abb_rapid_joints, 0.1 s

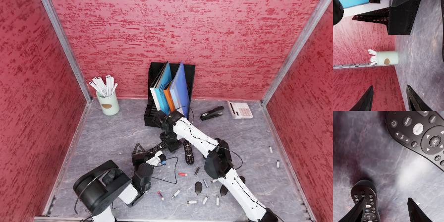R joints 43 155 153 -86 -1 100, 370 47 46, 0 1 -100, -84 -55 -1, 63. L joints -42 98 14 72 -54 79, 322 198 114, 97 21 -13, -12 -3 -99, 53. Camera -111 81 910, 65 -1 -76, -1 -100 1
T_ROB_R: MoveAbsJ [43.2,155.0,152.6,-86.4,-1.0,100.2], vmax, fine, tool0;
T_ROB_R: g_MoveTo 63.3;
T_ROB_L: MoveAbsJ [-42.2,98.3,13.8,71.6,-53.7,79.2], vmax, fine, tool0;
T_ROB_L: g_MoveTo 53.0;

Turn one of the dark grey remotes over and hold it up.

T_ROB_R: MoveAbsJ [43.8,154.3,154.4,-81.5,-0.7,101.0], vmax, fine, tool0;
T_ROB_R: g_MoveTo 64.5;
T_ROB_L: g_MoveTo 54.0;
